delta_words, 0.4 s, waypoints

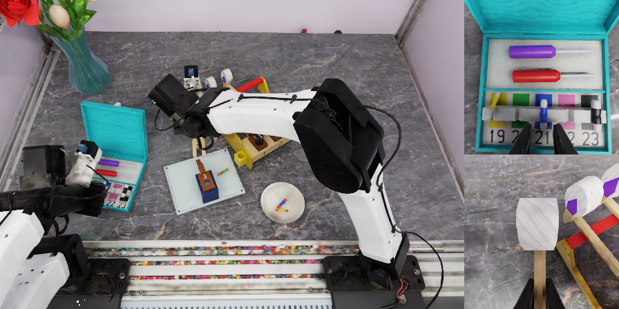R -79 634 487, -7 74 67, 99 1 10, 10. L -300 676 295, 9 87 49, 98 0 -18, 21. Camera 709, 1 86 51, 100 -1 0

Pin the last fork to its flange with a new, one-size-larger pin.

R right 0 tipaway 0 close 10 L down 7 close 1
